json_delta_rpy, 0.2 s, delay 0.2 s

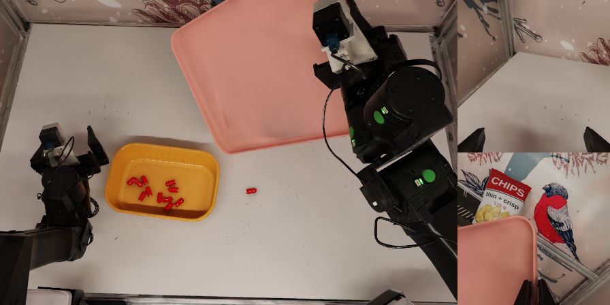R 383 -157 501, 99 11 7, 5 -82 57, 5. L 359 342 120, 93 31 -22, 32 -95 1, 88. Camera 5 -7 930, 37 1 -93, 2 -100 0

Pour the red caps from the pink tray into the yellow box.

{"right": {"position": {"x": 20.2, "y": -42.8, "z": -31.6}, "rotation": {"roll": 5.3, "pitch": 6.0, "yaw": -2.2}, "grip": 0.00}}
